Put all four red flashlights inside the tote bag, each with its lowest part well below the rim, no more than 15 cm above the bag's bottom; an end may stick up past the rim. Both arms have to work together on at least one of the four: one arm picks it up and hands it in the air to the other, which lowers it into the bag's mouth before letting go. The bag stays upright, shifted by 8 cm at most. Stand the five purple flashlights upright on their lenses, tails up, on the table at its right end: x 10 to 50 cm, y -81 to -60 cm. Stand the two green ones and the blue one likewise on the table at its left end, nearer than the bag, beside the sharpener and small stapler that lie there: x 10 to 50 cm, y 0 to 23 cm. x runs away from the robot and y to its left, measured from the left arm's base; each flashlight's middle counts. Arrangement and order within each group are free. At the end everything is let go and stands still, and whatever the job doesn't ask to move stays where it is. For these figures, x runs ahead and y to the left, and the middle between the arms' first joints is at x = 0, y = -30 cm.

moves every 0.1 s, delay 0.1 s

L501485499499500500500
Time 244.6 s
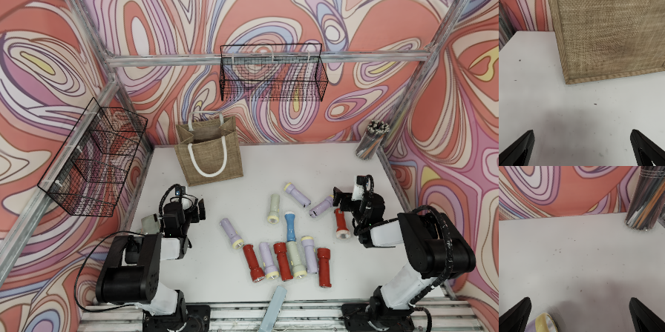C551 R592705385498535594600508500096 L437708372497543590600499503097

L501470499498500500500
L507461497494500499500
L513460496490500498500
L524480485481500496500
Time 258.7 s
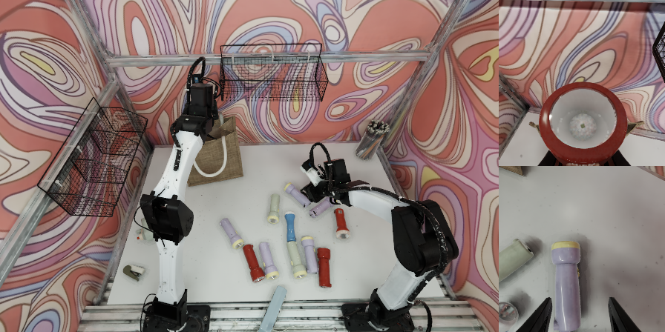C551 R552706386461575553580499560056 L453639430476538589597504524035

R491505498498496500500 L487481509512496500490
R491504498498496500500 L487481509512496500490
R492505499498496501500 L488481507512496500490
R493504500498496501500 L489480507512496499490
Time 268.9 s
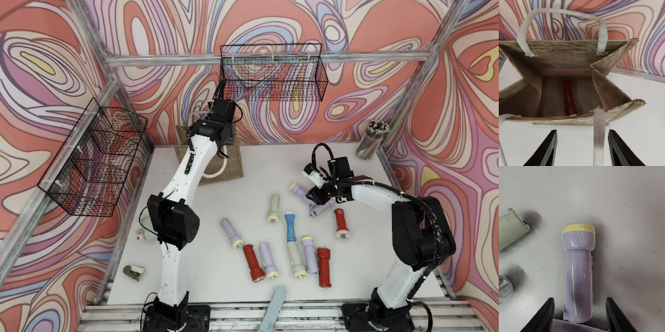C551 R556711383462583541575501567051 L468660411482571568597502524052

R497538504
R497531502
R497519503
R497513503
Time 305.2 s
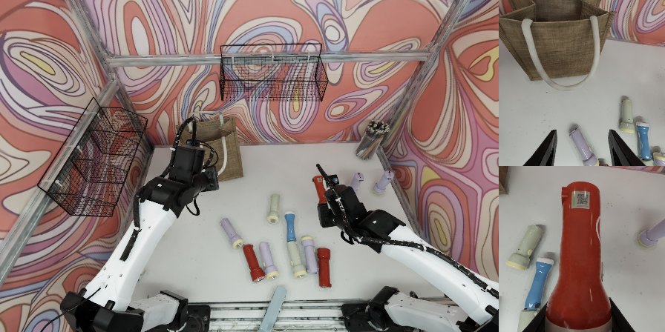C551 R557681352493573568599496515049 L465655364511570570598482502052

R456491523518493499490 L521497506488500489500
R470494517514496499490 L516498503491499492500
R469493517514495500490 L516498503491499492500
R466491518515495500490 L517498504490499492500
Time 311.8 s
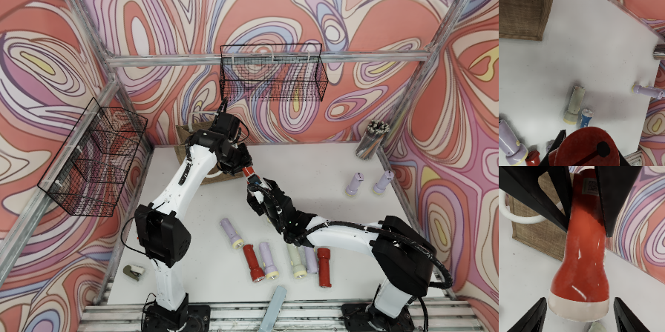C551 R502678370461530587583471547066 L495667382539585535586452520034

R514492466488506501500 L492474492502500499490
R513506471485508498500 L485469491505500502490
R510515475482509497500 L477467489507500505490
R507515476482509497500 L472461490509501507490
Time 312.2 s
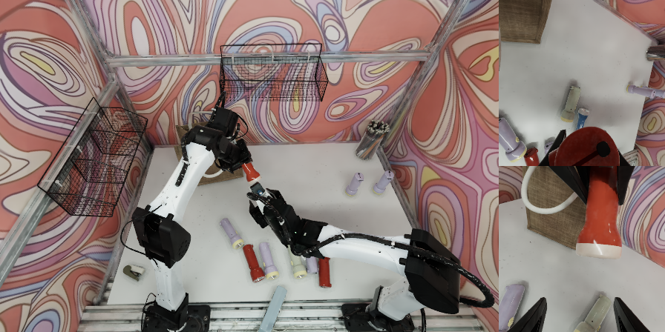C551 R504676358463540584584475549066 L494661381540584537585451519034

R504515473481509498496 L466455495515501509490
R504518471480510497500 L462456499518501512490
R505518477483510497500 L467468499515501511490
R504523476481510495495 L467471507516502512490
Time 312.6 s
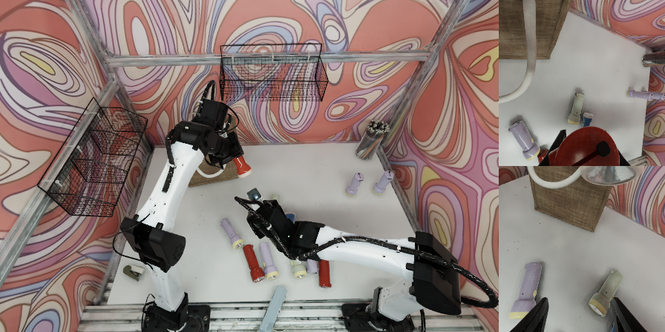C551 R502679349467555577585482549063 L486650381535581548588455512034

R504529474479510494495 L467472514517502513490
R503525477482509495500 L471475515516502512490
R502525474481508495495 L471473522518502512490
R502527471480508495495 L472471527520502512490
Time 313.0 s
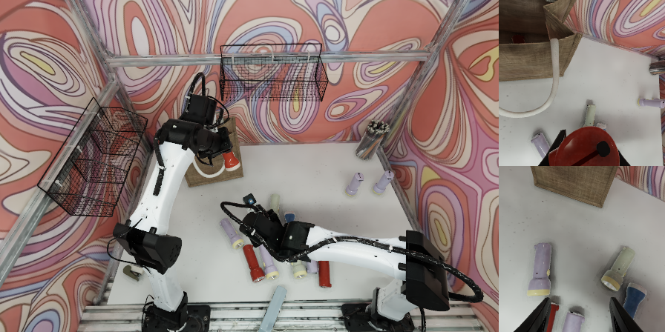C551 R501685342474569568588487546057 L478645384527578557593463506034

R501524474482508496500 L474472528519502511490
R501525472482508496500 L475474534520501511490
R502524472481508495500 L477477540519502511490
R500523472481508496500 L478481544519502511490
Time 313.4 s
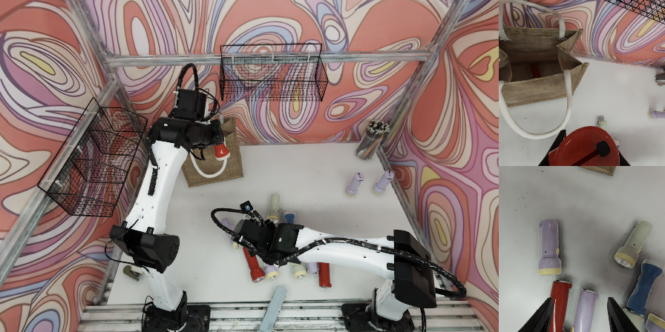C551 R500692334480580557590491544054 L471638391522570568596471499034

R500523473482507496500 L479485550518502511490
R501524473482507495500 L480489551517501512490
R501524473483507495500 L481488553518501512490
R501518481487506496500 L485489539514501509490
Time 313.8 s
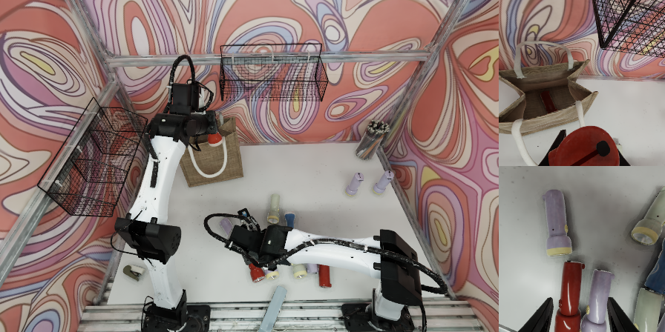C551 R498698326485589544591496541054 L465635404517561577598480494034

R503518482488505496500 L485489539514501509490
R502518483488505496500 L485487541515501509490
R501518483489505496500 L485488544516501509490
R501519484490504496500 L485495542514500508490
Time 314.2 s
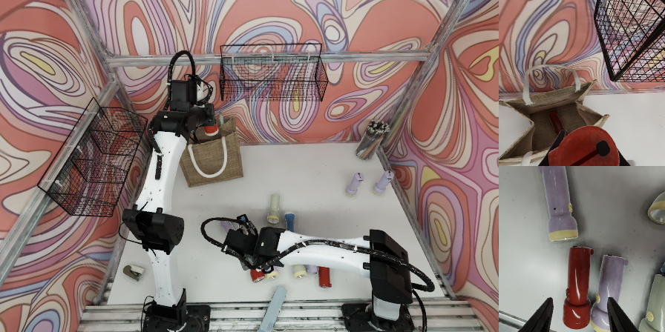C551 R497703321488593534593498538054 L462634415514553583599488491034

R502517487491504496500 L486498536512500508490
R502515490492504497500 L488496531512500507490
R502513492494504497500 L490492526511500506490
R503510494495503497500 L491490521510500504490
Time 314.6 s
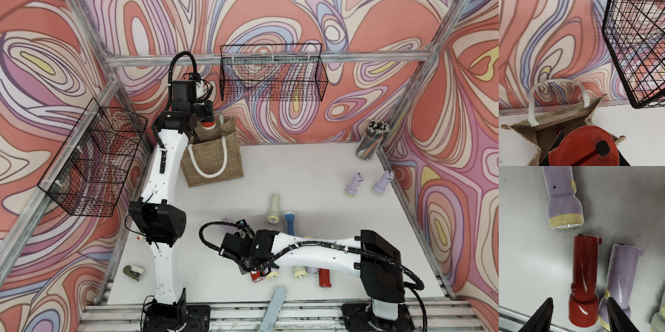C551 R497707318490596527593500536054 L459636424512548587599494489034

R503509496496503497500 L492494518509500504490
R503508497497502497500 L492498516508499504490
R503509497497502497500 L493502516507499504490
R503509498498502497500 L492504514506499504490
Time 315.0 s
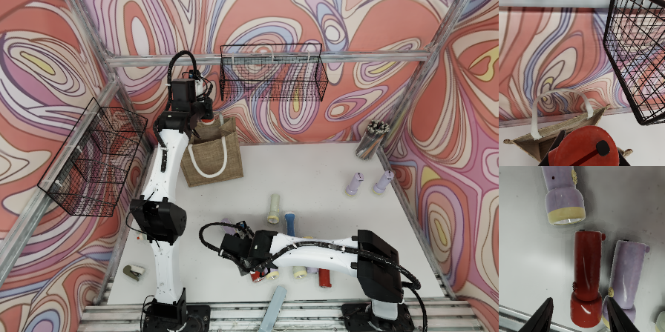C551 R497709316490596525594501535054 L459635428512543590599497489034

R504509498498502497500 L492501512506499503490
R504508499498502497500 L492501510505499503490
R504507499498502497500 L492500508505499502490
R504507499499502497500 L493498507505499502490
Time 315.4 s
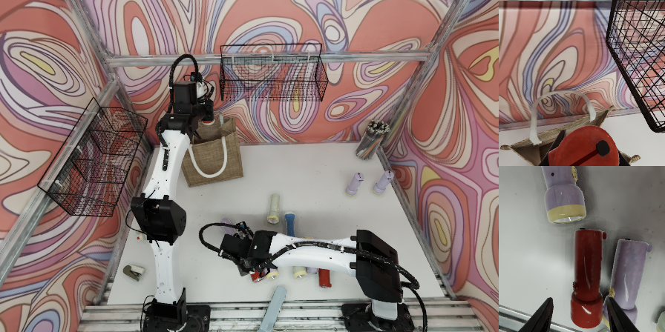C551 R497709316490597524594501535054 L458637430511542590599498488034

R504507499499502497500 L493497505504499502490
R504507499499502497500 L493492503505499502490
R503506500499502498500 L493491503505499502490
R503503500 L493491503505499502490
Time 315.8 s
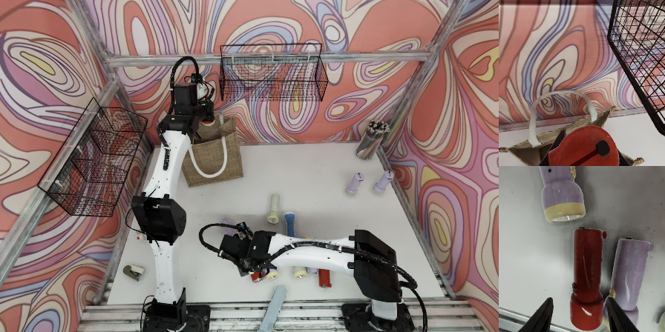C551 R497711316491597523594500534054 L458639431511542590599499488034

R502500500 L493491502504499502490
R502500500 L494491501504499501490
L496492500
L499494499
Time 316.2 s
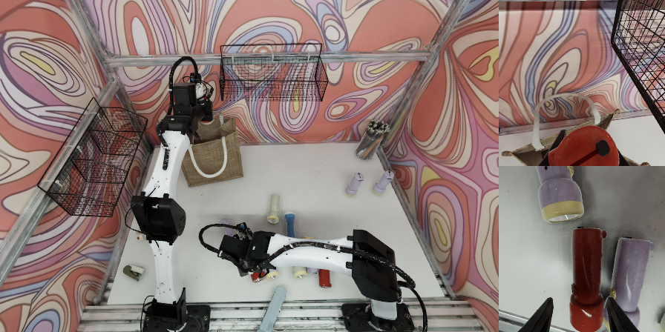C551 R497711316492597523594500533054 L457639432510540591599500489034

L500492498
L500491497
L500493497
L500496498
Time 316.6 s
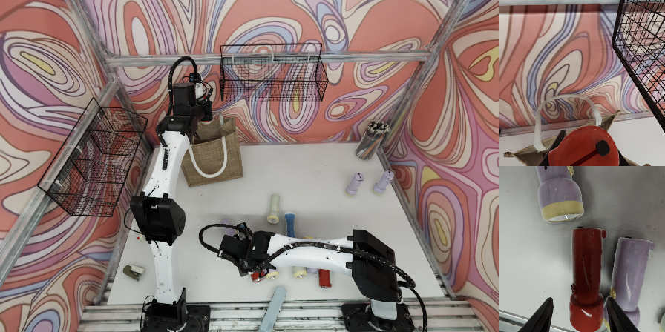C551 R497711316492597523594500533054 L456638432510538592599501489034

hold
L501503501
L501506501
L501506501
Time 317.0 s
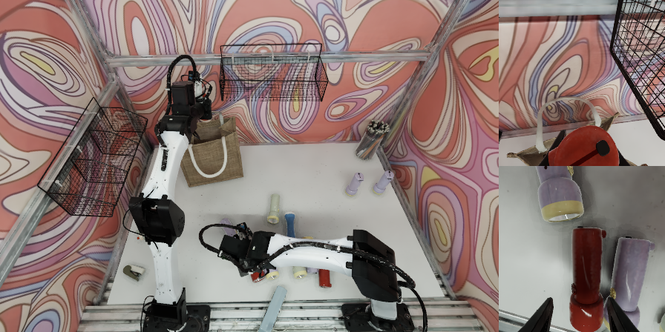C551 R497711316492597523594500533054 L456636432510537592599501489034

L501506501
L501505501
L501505501
L501505501
L501505501
L501505501
L501504501
L500505501
R503509499500502500500 L502519502496500501490
R505519499500504500500 L504534503493500501490
R506526499500506499500 L506544504491500501490
R502529500500505501500 L507543505492500501490
R497530501501504502500 L507541507494500501490
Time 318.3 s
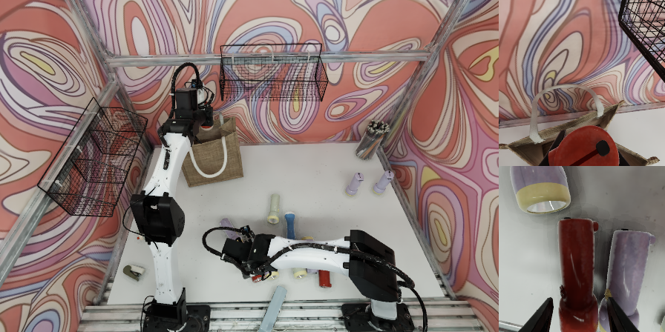C551 R500716315495597522595498531054 L456646431509545589599501489034

R496524501501503502500 L507530507497500500490
R494517501501502502500 L508529507497500500490
R494511501502501503500 L507528508497500500490
R495508501 L507524508
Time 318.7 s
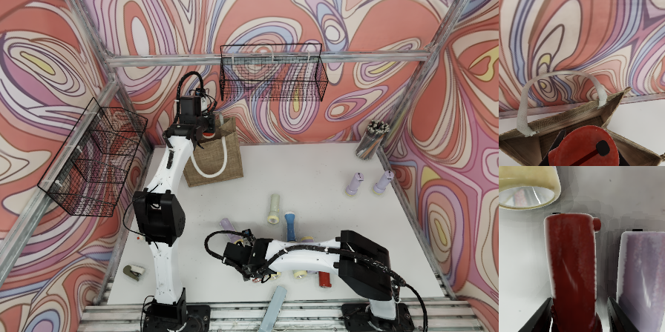C551 R500722315495597522596498529054 L457655431509550586599501489034

R497507501 L506524508497500500490
R497505501 L506519506
R497504501 L505512506
R499505500 L505508505
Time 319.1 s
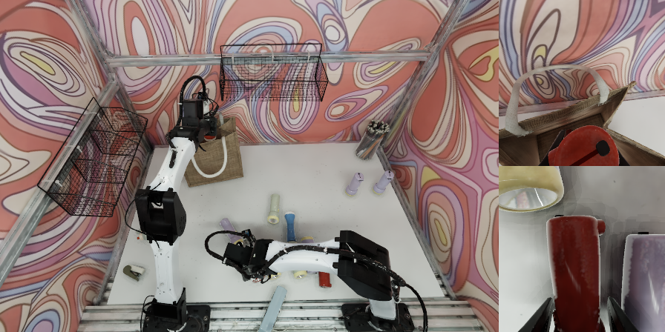C551 R499723315494597522596499529054 L457660432508552585599501489034

R499505500 L504506504
R500504500501501499460 L504506504500500499518
R499503500501500499460 L505506504500500499518
R499501500501500500460 L504506504500500500516
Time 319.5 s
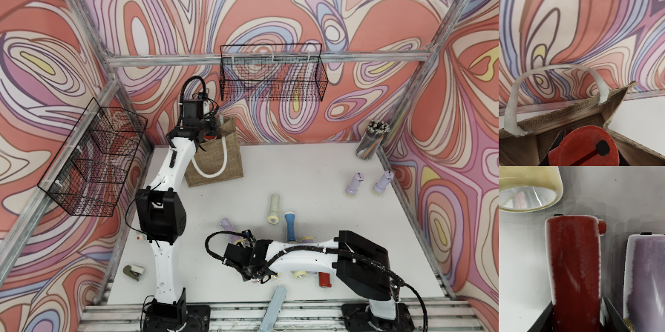C551 R499724315494597523596500528043 L458660432509552585599501489042

R499501500500500500460 L503507503
R499501500500500500460 L501507501
L499503500
R499487501 L498488494
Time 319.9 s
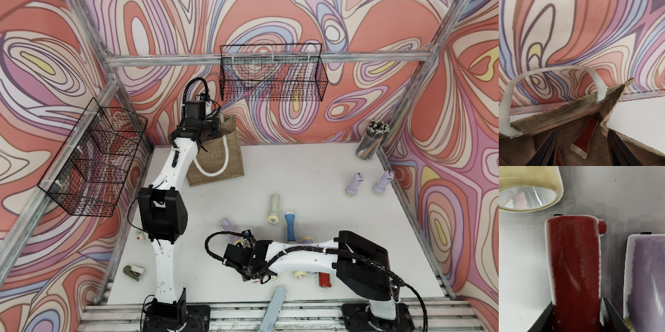C551 R499724315494597523596499528043 L459662433509552585599501489050

R499473502501499501490 L498477488500500499500
R502455508505495504490 L500466478498503496500
R504438513509492507490 L501455468496506494500
R509431519512488511490 L506455461495510491500
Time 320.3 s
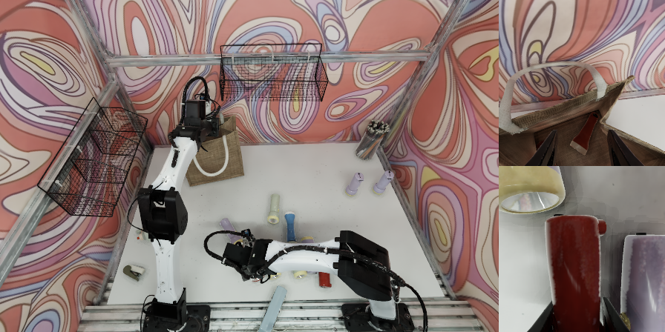C551 R499721316494597524596499529043 L459661432509555583599500489050

R514431525514486513490 L508458455495512489500
R516449522513488510490 L505467459496511490500
R514457527513488510490 L507479460494511489500
R511459530514486511490 L510492459491513489500
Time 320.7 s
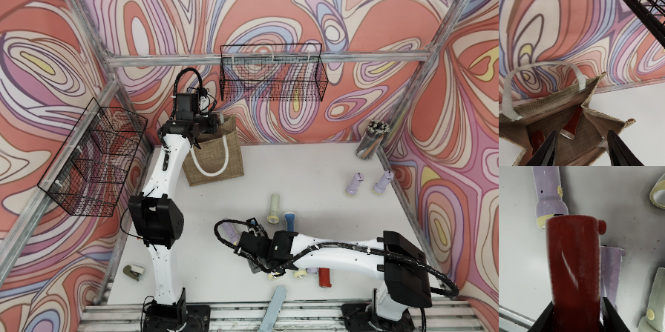C551 R503705320482593532592504539043 L462651423522556580597491480050

R507462527513488511490 L510500464491511490500
R504456531514487513490 L511499461491512490505
R500453533516485515490 L512495458492512488505
R499459528514486513490 L510490462494511490500
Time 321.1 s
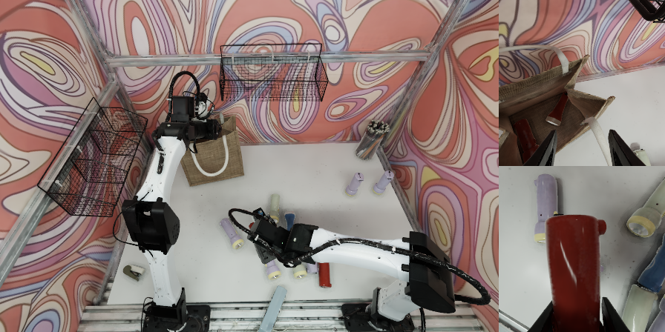C551 R508698328473588539587505549043 L465654416534560572594481471053

R497458532514485514490 L511488460494511489500
R492457534515484515490 L512490459494512488500
R491461530513485515490 L510494461494511489500
R490459534514485516490 L511494461493512489507
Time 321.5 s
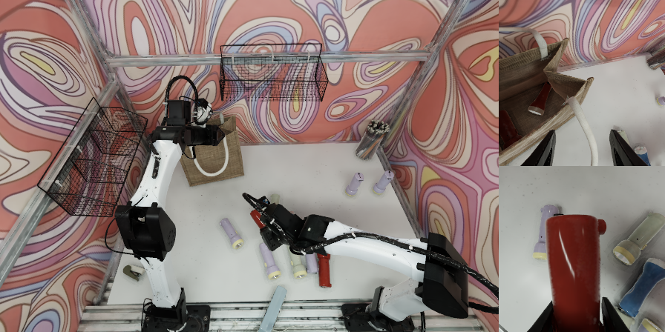C551 R510692338463582545582506557043 L468654407547561564588470464055

R486456536515483517490 L512492460494512489507
R485456535516484516490 L512493460494512489500
R483456537517483516490 L512493458494512489500
R479456538517482516490 L512492459494512489500
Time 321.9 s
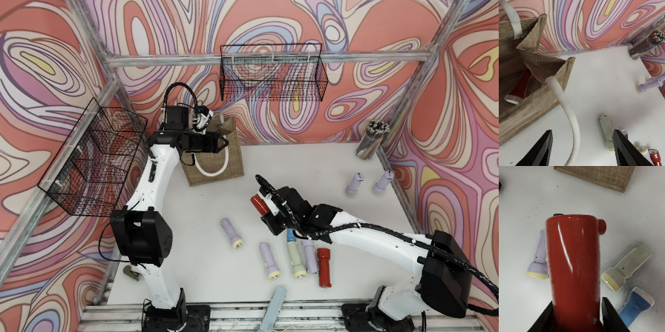C551 R510687349452574548576507565043 L472656399558561555582459459061

R477458540517483516490 L512492459495512489500
R475456544517483517490 L514494459494513489500
R472451544519483518490 L515494459494513489500
R474450539518484517490 L513493463495512490500
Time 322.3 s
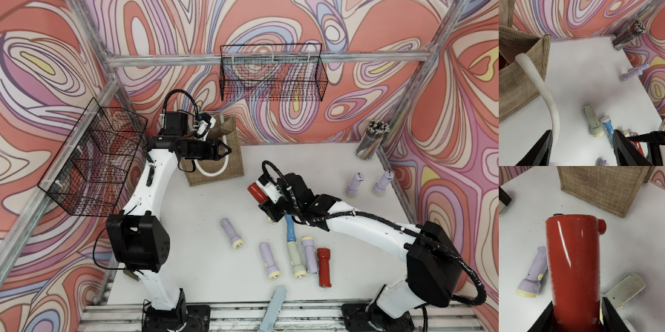C551 R507686360442567547568507573043 L475657391568558545574449455061

R475451535518485516490 L513494465496511491500
R478453529517486515490 L513493468497510491500
R480455526516488514490 L512492471497509492500
R484458520514490512490 L511491475498507493500
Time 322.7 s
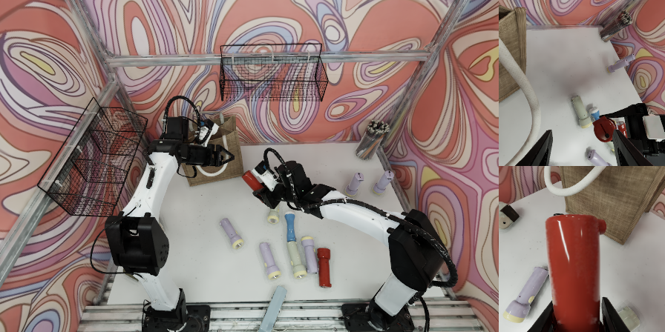C551 R502682370433558546560506580043 L478659385574556537567442453061

R485459517513491511490 L510490478499507494500
R487460516513492511490 L510492479499506495500
R488461515512492511490 L511491481500506495500
R490463515512493510490 L511492481500506495500
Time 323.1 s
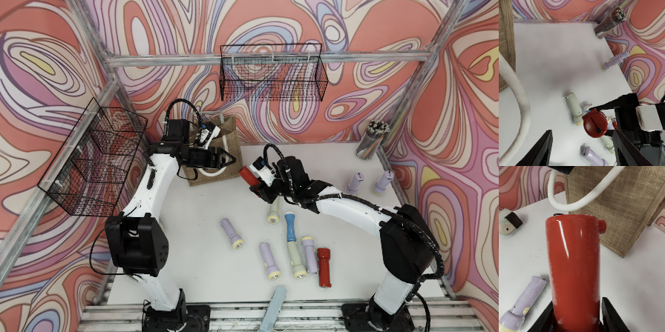C551 R499681374428553545556505583043 L480660383577554533563438453061

R490463514511493510490 L510490483500506495500
R490463514512494510490 L510489485501505495500
R489463513512494510490 L510490486501505495500
R491464511511494509490 L509491487501504496500
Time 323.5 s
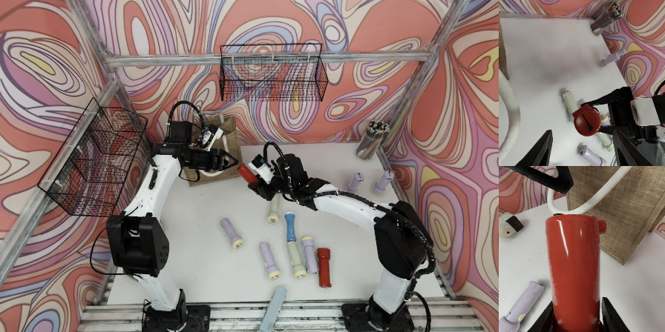C551 R497681376426551544554505584043 L482661382579553531561437452061

R493464509511495508490 L507490487500503496500
R495463508510495508490 L504489488500503496500
R496464507510496508490 L503489488500503496500
R496464507510496508490 L503489488500503497500
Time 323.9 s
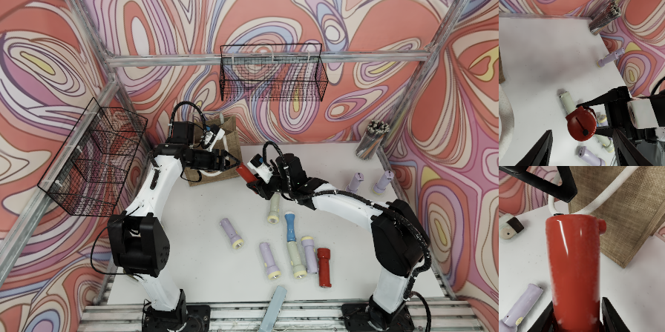C551 R496681377425550543552504585043 L483662381580553530560437452061

R496465507510496507490 L503490488501503497500
R497468506508497507490 L502490488501502497500
R498475503506498505490 L501492490
R499484499504499503490 L501495495
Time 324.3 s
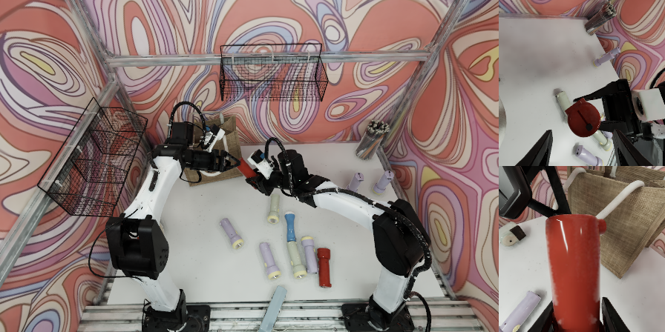C551 R495675379422544544550502587043 L484659379581550529558436450061

R500490498
R501492498 L500504500
R501493498 L499504501
R501495498 L499504501
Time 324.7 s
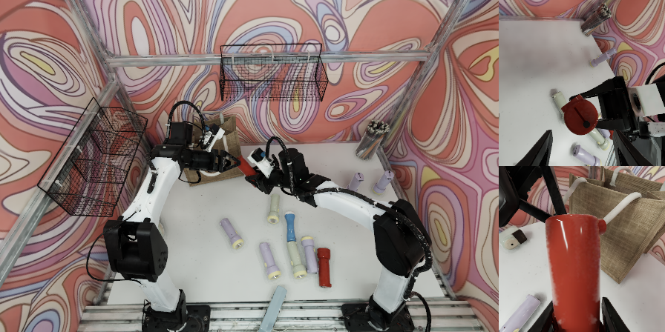C551 R495673379421541545549501587043 L484658378582549529557435449061

R501498498 L500503501
R501502499 L500503501
R501504500 L500503501
R501505500 L499503501
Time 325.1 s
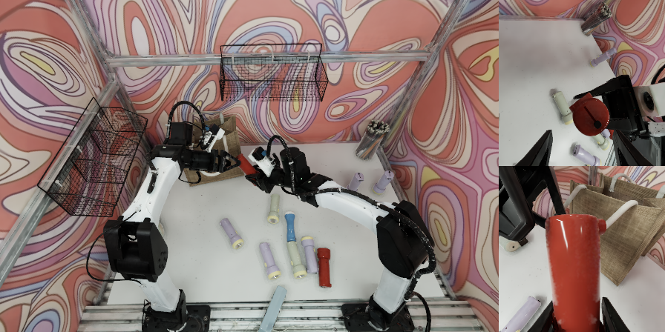C551 R495671379420540545549500587043 L484658378582549529557435449061

R501505500 L499503501
R501505500 L500503501
R501505500 L500502501
R501505500 L500502501
R501505500 L499502501
R501505500 L500502501
R501504500 L500502501
R500504500 L500502501
R500503500 L499502501
R500503500 L500502501
R500503500 L505501499
R500502500 L510499496
R500502500 L517503500
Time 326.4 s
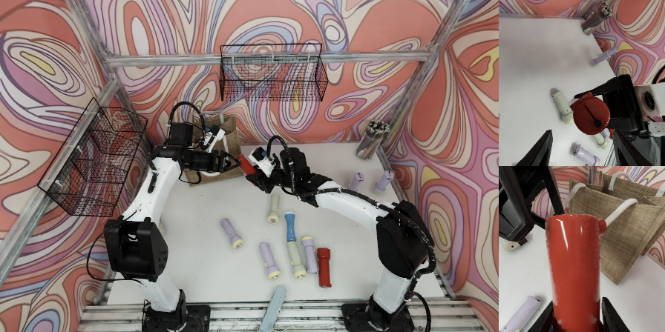C551 R495671379421540545550500587043 L485659378582550528557435450061

L522505504
R500502500 L523505509503499501500
R500502500 L523507513503498500500
L517505514503498500500
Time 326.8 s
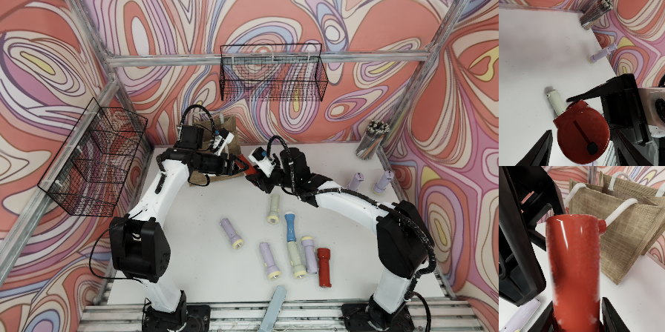C551 R495671379421540545550500587043 L492662377582551526556434450061

L511504512503497500500
L504499510503497500500
L501496507503498500500
L501495505503499500500
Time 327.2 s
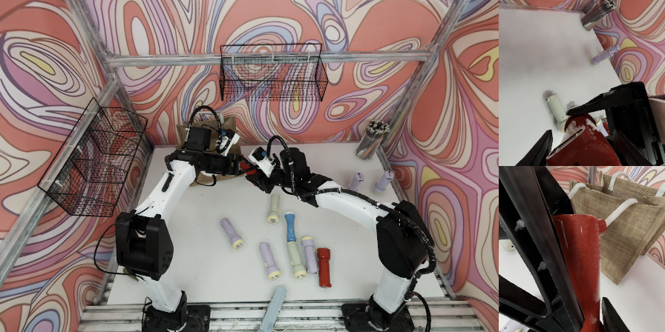C551 R495671379421540545550500587043 L495665379582551527557435451061

L501495504503499499500
L501495504
L501495504
L501497502501500500460
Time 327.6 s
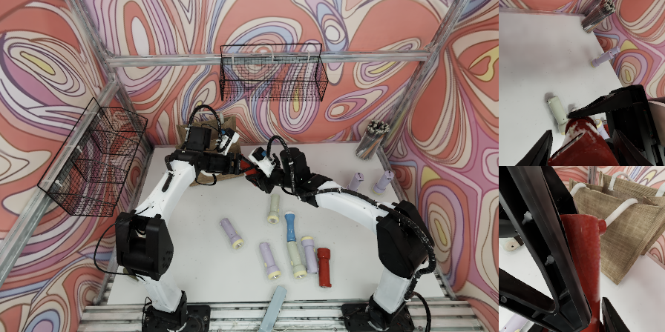C551 R495671379421540545550500587043 L495664380582551528557435450061

L501498500501500500460
L501498500501500500460
L500499500500500500464
L500498500501500500464
